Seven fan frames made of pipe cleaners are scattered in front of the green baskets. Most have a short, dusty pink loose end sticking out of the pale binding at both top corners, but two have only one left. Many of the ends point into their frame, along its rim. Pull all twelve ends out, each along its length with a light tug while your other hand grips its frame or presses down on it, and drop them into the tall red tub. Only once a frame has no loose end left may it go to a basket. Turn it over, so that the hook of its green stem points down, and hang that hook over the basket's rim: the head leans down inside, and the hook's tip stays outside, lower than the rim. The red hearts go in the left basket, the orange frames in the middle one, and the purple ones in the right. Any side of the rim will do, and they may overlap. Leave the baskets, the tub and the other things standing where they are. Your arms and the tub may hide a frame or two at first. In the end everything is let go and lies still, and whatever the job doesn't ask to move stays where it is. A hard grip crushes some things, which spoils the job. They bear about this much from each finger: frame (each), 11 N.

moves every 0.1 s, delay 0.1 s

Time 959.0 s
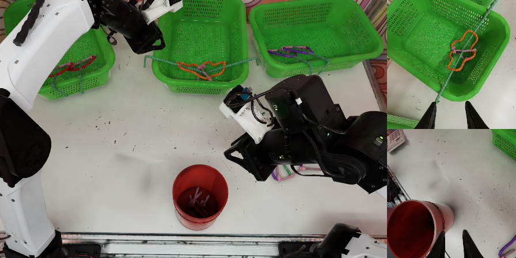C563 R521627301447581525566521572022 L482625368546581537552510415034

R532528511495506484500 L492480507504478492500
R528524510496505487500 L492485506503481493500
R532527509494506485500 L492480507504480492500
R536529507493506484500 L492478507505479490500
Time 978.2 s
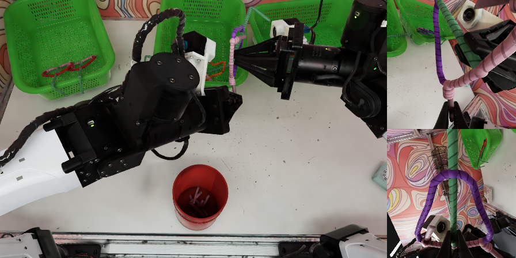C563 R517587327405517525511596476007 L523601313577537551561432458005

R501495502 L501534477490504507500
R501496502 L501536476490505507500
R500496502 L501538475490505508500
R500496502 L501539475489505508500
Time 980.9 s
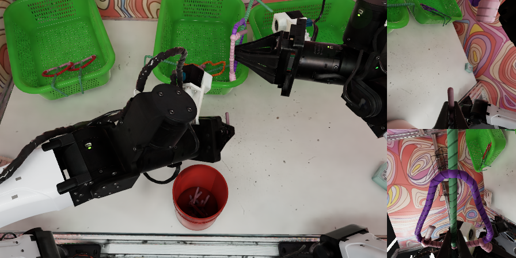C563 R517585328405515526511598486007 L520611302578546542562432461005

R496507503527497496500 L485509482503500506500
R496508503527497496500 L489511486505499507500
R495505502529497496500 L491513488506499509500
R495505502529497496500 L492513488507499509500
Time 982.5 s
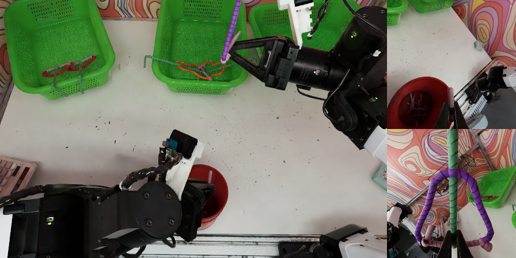C563 R514585328403501526522558578007 L511619279573552545568455442005

R496511500516500497500 L492509501506498505500
R496511500515500497500 L494509502505498504500
R496511501515500497500 L495508504505498503500
R496511501515500497500 L496509504504498503500
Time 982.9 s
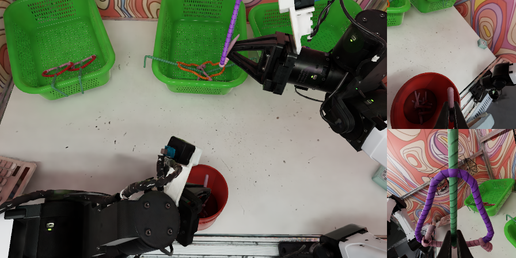C563 R513585328403499525523543587007 L509622278571554546570459441005

R497512501512500498500 L497507504504498502500
R497512501507500498500 L499502504504498500500
R497513501503500499500 L499500504504498500500
R497512501 L500498505504498500500
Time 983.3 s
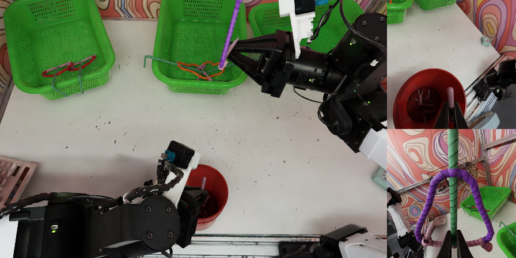C563 R513584327403497525523531592007 L508625278569555547570461441005

R497513501 L500497505504498500500
R497513502 L500497505503498500500
R498511502 L499498504503498500500
R499507502 L500498504
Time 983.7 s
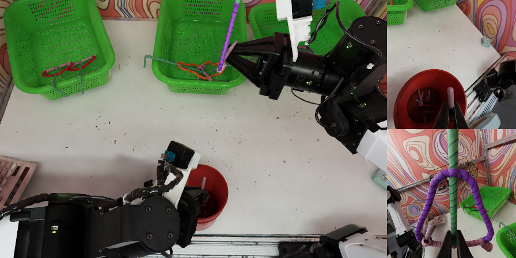C563 R513586327403498525523531592007 L508625278569554548571462441005

R500502500 L500499503
hold
hold
hold
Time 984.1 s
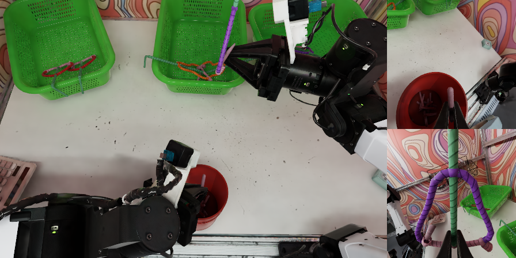C563 R513588328403498525523531592007 L508624279569553550571463441005

hold
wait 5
L500501500500500500534
L500501499500500500534
L500501499500500500520
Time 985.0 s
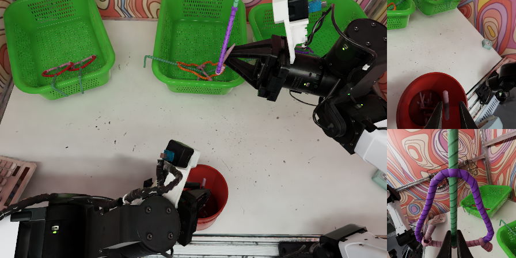C563 R513588328403498525523531592007 L508624279569553550571463441028

hold
hold
hold
hold
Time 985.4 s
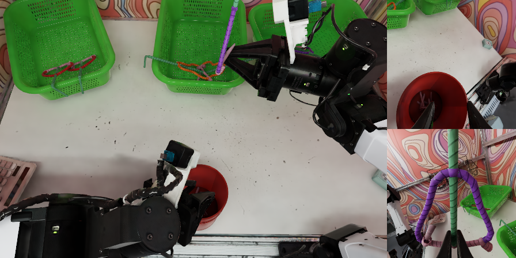C563 R513588328403498525523531592007 L508625279569553550571463441038

hold
R500500500505500499500 L500497501499500499500
R499500499510500499500 L500494501
R499500498517501498500 L502486503494500496500
R499500498523501498500 L503478503490500494500
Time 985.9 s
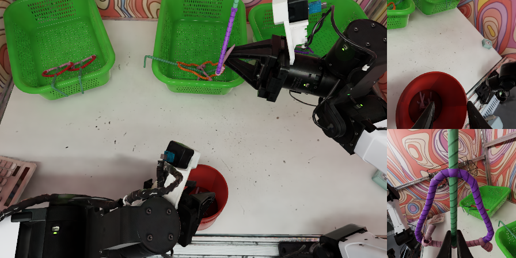C563 R512588327403498525523528593007 L508625279569553549571463440038

R499497498527501498500 L504468505483500490500
R500495498529502498500 L505462504479501487500
R500495498528502498500 L504464503475502486500
R500496498527502498500 L502467499474504487500
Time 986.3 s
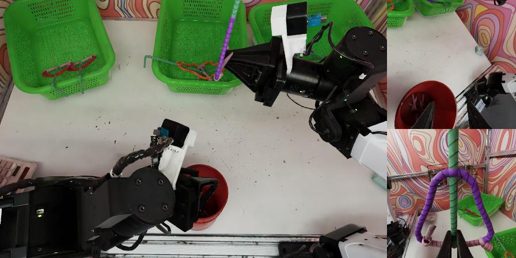C563 R512589327403495524524506597007 L509615282573552545569449448038

R500496497526502498500 L501469497472504487500
R500496496527502498500 L500469496472505487500
R500496496527502498500 L498470496471505487500
R500496496527502498500 L497470496471505488500
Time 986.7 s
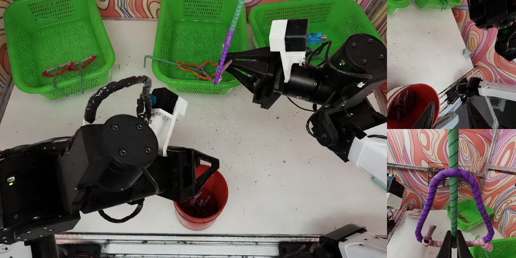C563 R512589326403493524525483595007 L509605286579551535561430464038

R500495495527502498500 L496470495470505488500
R500496495527502498500 L495470495470505488500
R500497494527502499500 L493468494470505487500
R500497494527502499500 L492467494470505487500
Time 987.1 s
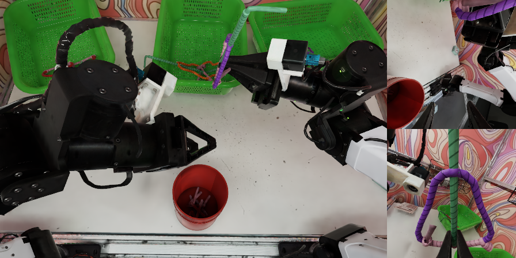C563 R512589325403489523526459588007 L507596291584549523553417485038

R499497494526502499500 L490463493471506486500
R499496495525502499500 L489461492471506485500
R499497495523502499500 L488459491472506485500
R499499496521502499500 L488461489473507486500
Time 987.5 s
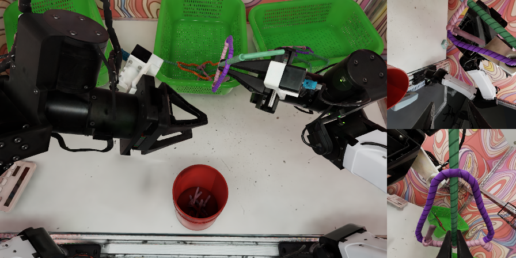C563 R512588323404485522526439575007 L503586294589543513542410508038

R499501497516502499500 L491467487478507488500
R498501498516502499500 L494471487480507489500
R498502498516502498500 L496474487482507490500
R499502498515502499500 L497473490484506491500
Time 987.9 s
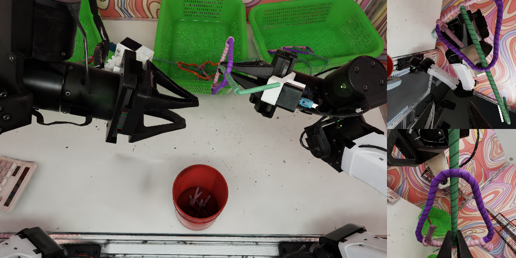C563 R512588322404482520527426562007 L501578295593536504534409525038

R499503500512502499500 L497476491487505492500
R499504500511501499500 L501481490490505493500
R499503500510501499500 L504486490492504494500
R498504500510501499500 L506487491494504495500
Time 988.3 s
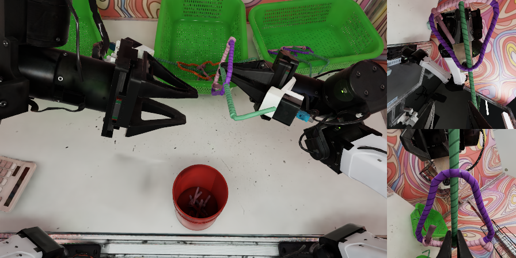C563 R512587321404480519527418551007 L501574295595531499529411535038

R498506500509501498500 L508488493496504495500
R498507500509501498500 L510490493496504495500
R498507501506501498500 L508490494497504496500
R498507501504500498500 L504492494497503496500
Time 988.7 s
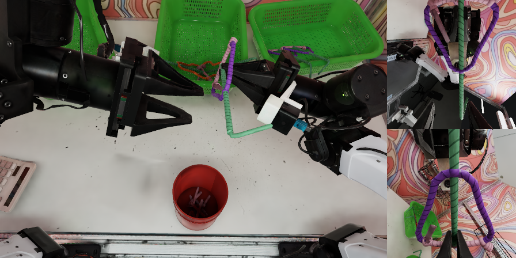C563 R512587320404478519528413541007 L503573295596529498528412538038

R498506502 L502494495498503497500
R498506502 L501494495498503498500
R498506502 L500494494499503498500
R498507502 L500495494499503498500
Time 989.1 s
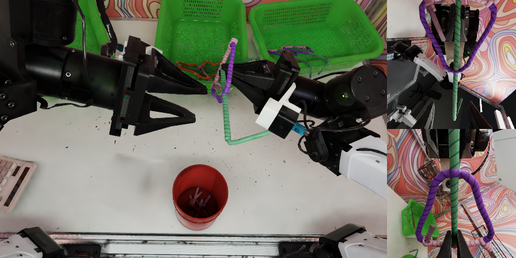C563 R512587320404478519527412538007 L503572295596528498527412539038

R498506502 L500495494499503498500
R498505502 L500495495499503498500
R499502501 L500496496
L500496498
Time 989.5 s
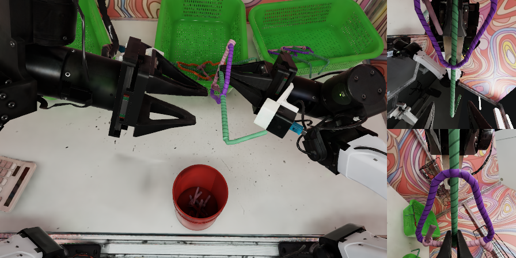C563 R511588320404479518526412539007 L503572294596527495527412540038

L500497500
L500497500
L500498501
L500498501
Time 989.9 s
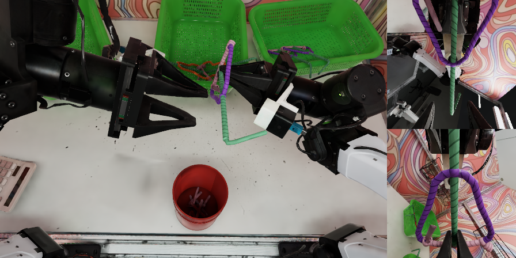C563 R511588320404479518526412539007 L503571293596526494526412540038

L500498501
hold
hold
hold
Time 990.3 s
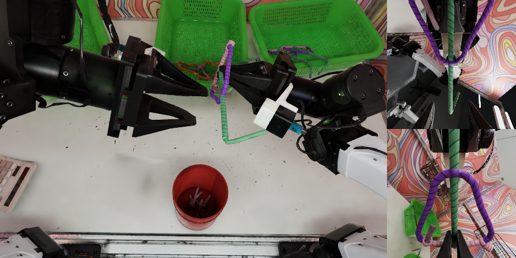C563 R511589320404480518526412539007 L503571293596526494526412539038

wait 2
L506502499500499498500
L512503498501500496500
L516506497501500496500
L516507498501499497500
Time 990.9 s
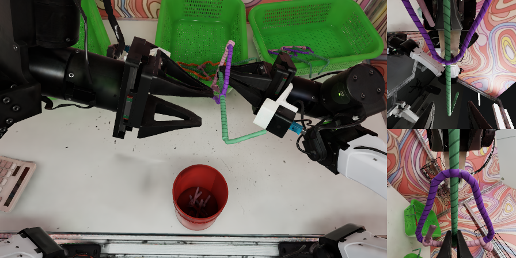C563 R511589320404480518526412540007 L506571292597523492525411539038

L510504501501497498500
L508503502501497498500
L507504503501497499500
L507506502
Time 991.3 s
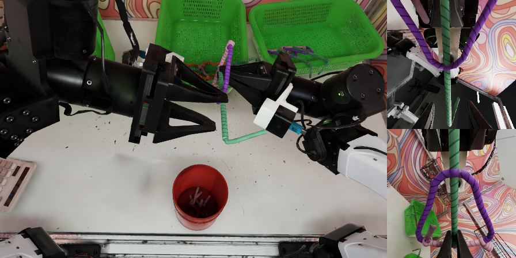C563 R511589320404480518526412540007 L510571292597521492522410538038

L507507501
L508509503499497501500
L507510503499497502500
L507511504499497502500
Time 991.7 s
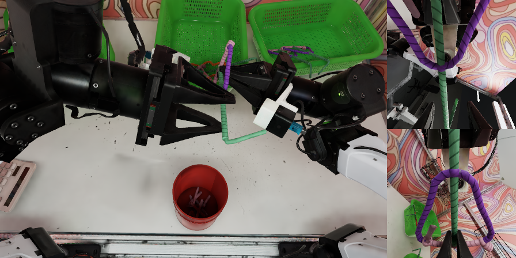C563 R511589320404480518526412540007 L512570291598519492521409537038

L507512505498497502500
L506512505498497502500
L504512505498497502500
L502511504499498503500
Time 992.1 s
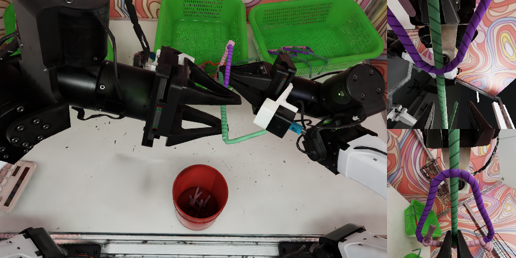C563 R511589320404480518526412540007 L513570291598519493520409537038

L502511504499498503500
L501510504499498502500
L501510503499498502500
L501509502
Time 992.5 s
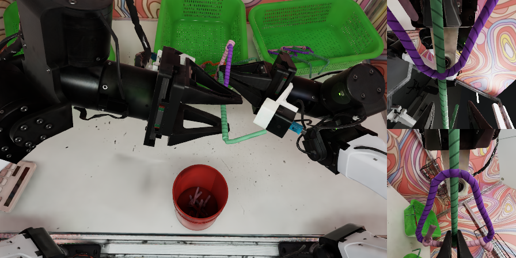C563 R511589320404480518526412539007 L514571291598520493521410538038

L500506501
hold
hold
hold
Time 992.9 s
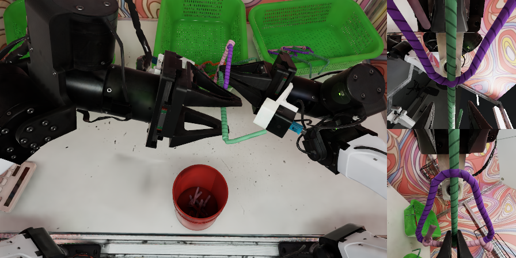C563 R511589320404480518526412539007 L514574292598521494522410539038

hold
L499498499
L499498499
L499498499
L499498499
L499498499
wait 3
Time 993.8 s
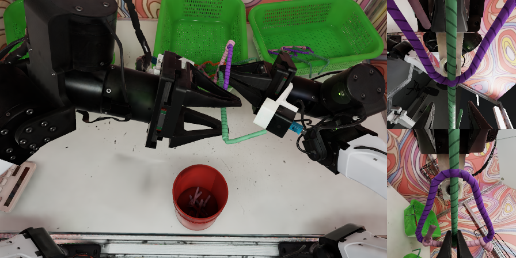C563 R511589320404480518526412539007 L514573292598521495522410539038

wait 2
L500500500500500500469
L500500500500500500469
L500500500500500500485
hold
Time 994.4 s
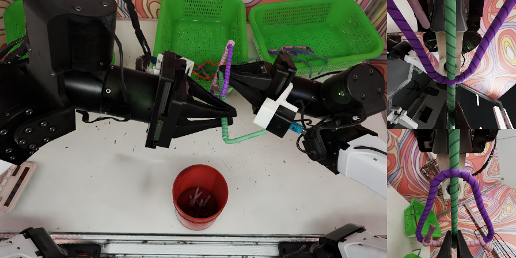C563 R511589320404480518526412539007 L514573292598521495521410538007

hold
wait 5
R500500500500501501520
R500500500500501501520
R500500500500501500512
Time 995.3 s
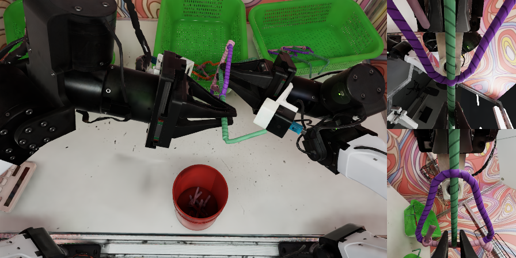C563 R511588320404480518526412539020 L514573292598521495521410538007

hold
hold
hold
hold
hold
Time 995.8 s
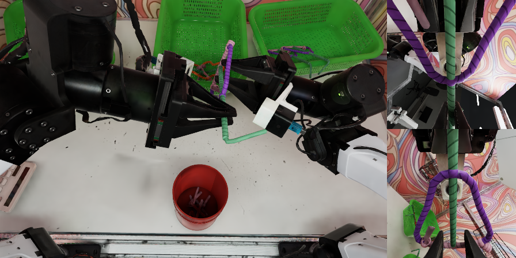C563 R511588320404479519527412539026 L514573292598521495521410538007

R505503499
R509503498
R516506497
R522509495
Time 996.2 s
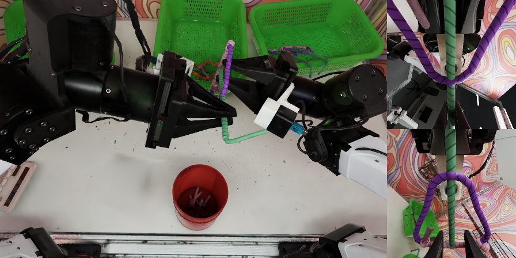C563 R512588320404479519527412539026 L514573292598521495521410538007

R523510494 L499500500
R520507492499496500500 L498500500500501501500
R517506485497493498500 L494501499499501502500
R516507478494490496500 L490502497499502503500
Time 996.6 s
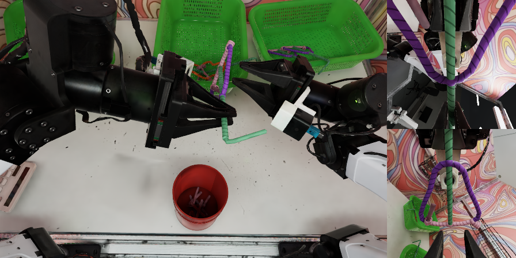C563 R519590320405479521528412539026 L514574292598521494522410539007

R508507474490489495500 L488500495499503502500
R500509474485488493500 L486497495499503502500
R496515478479488492500 L485494493500504501500
R495520481475489491500 L485493492500504501500
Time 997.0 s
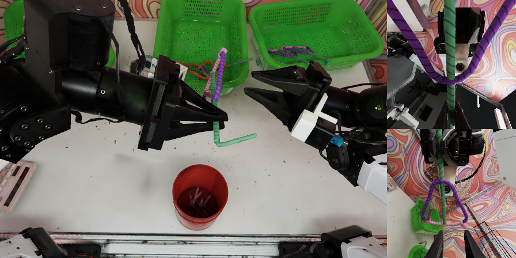C563 R522588313403483516523413544026 L511576292597525493526413541007

R495518482474490492500 L485492490500504501500
R494514481475491492500 L484492490499505501500
R490508486481493494500 L487492491499504500500
R487506491486494496500 L490493492500504500500
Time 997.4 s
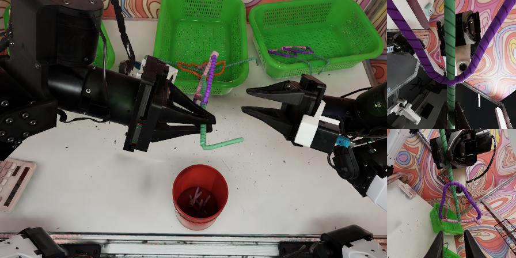C563 R521592308401491511514423562026 L507576290596527491528414542007

R487506497490496497500 L493494492500503499500
R489506502493499498500 L494493494500503499500
R490503504495500499500 L494492496
R490501503497500499500 L495493496
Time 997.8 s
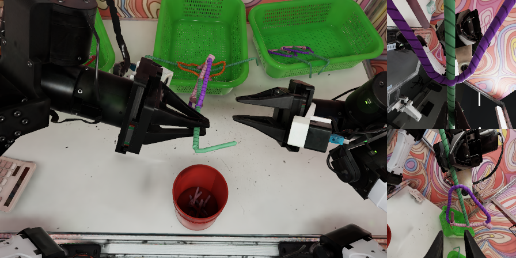C563 R517593305400495507509429570026 L505576289595528489530414543007

R490500503 L495492496
R491499503 L496492496
R494500504 L496492496
R497500504 L497492497
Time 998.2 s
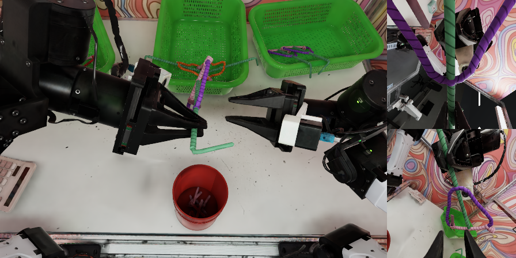C563 R514593305400495507509430571026 L505576289595528489530415543007

R498500503 L497492497
R499499502 L497493498
R499499502 L497493498
R499499501 L498493498
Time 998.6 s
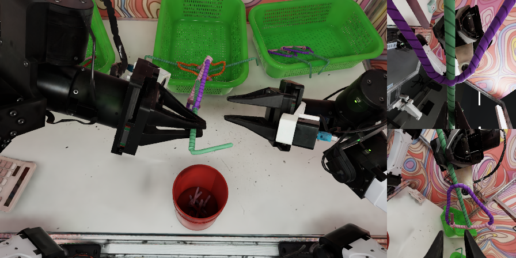C563 R514593306400495508509430571026 L504576289595528488530415543007

L499495498
L500497499
hold
hold
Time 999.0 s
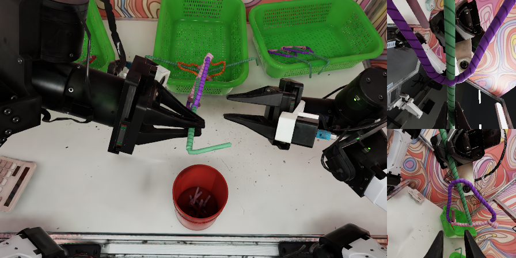C563 R514593306400496508509430571026 L504574288596526487529414541007

hold
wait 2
R493500501501499502500
R486500503501498504500
R481499503502498505500
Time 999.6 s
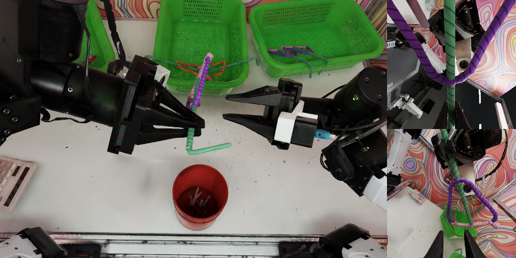C563 R513594306400495507508430571026 L504574288596526487529414541007

R483497504502500505500
R490494503502502505500
R492493503502503504500
R492493504501503503500
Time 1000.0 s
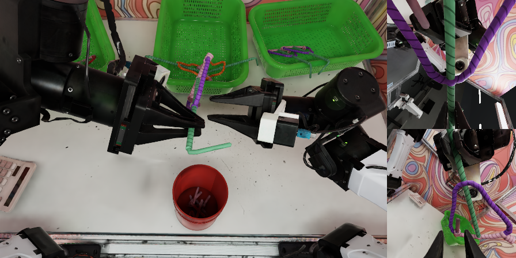C563 R507594306400493503507429570026 L504574288596526487529414541007

R492495504500503502500
R492495505500503502500
R492495505500503502500
R493496504500503502500
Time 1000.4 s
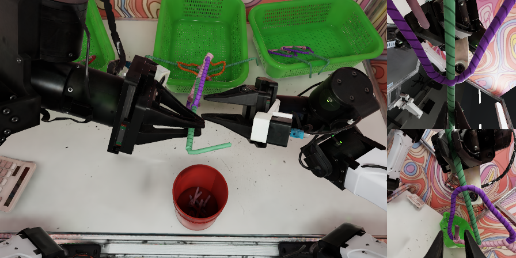C563 R505594306400492503508429570026 L504574288596526487529414541007

R494496504500503501500
R494495504501503502500
R496496504501503501500
R497499505500503501500
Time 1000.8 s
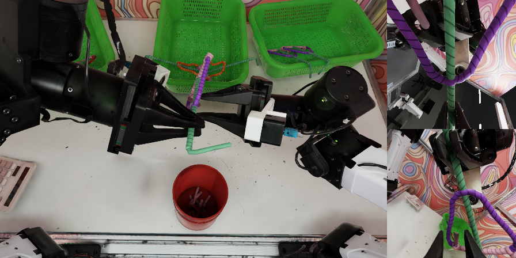C563 R503593306400492503508429570026 L504574288596526487529414541007

R499499504500503501500
R500498504
R500498503
R500498503
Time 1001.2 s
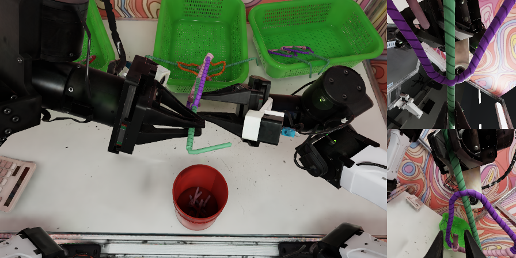C563 R502593307400492504509429570026 L504574288596526487529414541007

R500498502
R500499501
hold
hold
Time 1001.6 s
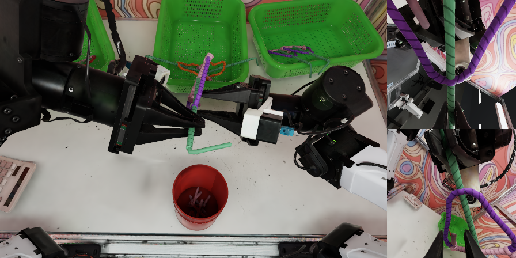C563 R502593307401491506510429570026 L504574288596526487529414541007

hold
hold
hold
hold
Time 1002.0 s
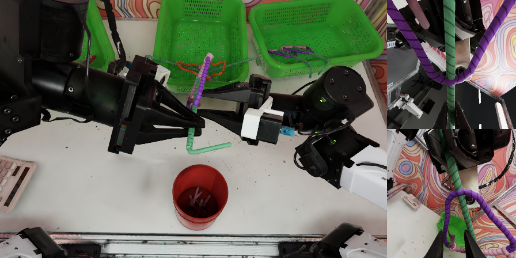C563 R502592307401491506511429569026 L504574288596526487529414541007

R500501500500500500480
R500501500499500500480
R500501500499500500491
hold
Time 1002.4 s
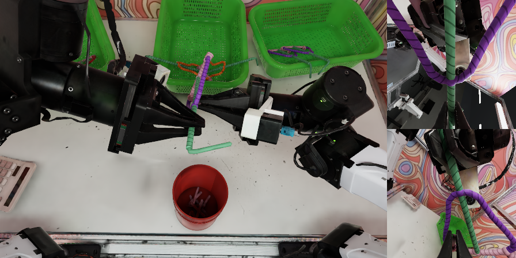C563 R502592307401490506511429569005 L504574288596526488529414541007

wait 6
R502498496
R504495493
R506490489
R507485484501500500500
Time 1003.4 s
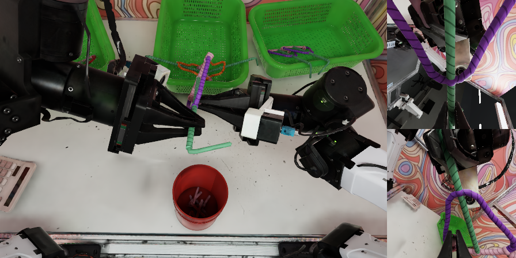C563 R502592307401491507511430570005 L504574288596526487529414541007

R508481480503499500500
R508477477504498500500 L500503501
R509474474505498500500 L499505502
R509470473507497501500 L499505503
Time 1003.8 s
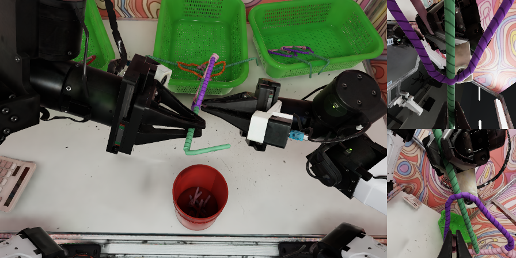C563 R505589304401492509512431571005 L504573288596525486529413541007

R507477481505498501500 L500503500
R503490492 L500502498
R499499498 L500501497
L500501497
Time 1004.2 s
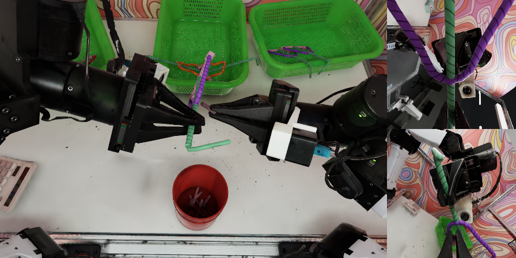C563 R507583298401489507513428568005 L504574289596527489529414541007

R499498499 L500501498
R500497500 L500500497
R500497500 L500499497
R500497499 L500499498
